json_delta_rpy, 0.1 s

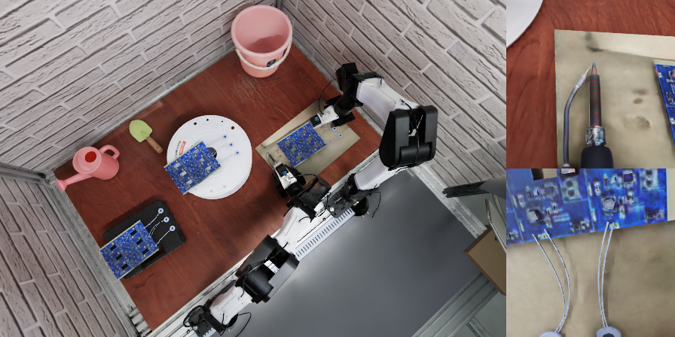R 255 -435 52, 2 9 -100, 97 -24 0, 36. L 226 -161 21, 84 -16 -52, -8 -98 17, 48. Camera 145 41 918, 17 -14 -98, -63 -78 0

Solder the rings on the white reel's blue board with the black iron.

{"left": {"position": {"x": 0.1, "y": 0.4, "z": 0.2}, "rotation": {"roll": 0.1, "pitch": -0.2, "yaw": -0.4}, "grip": 0.32}}
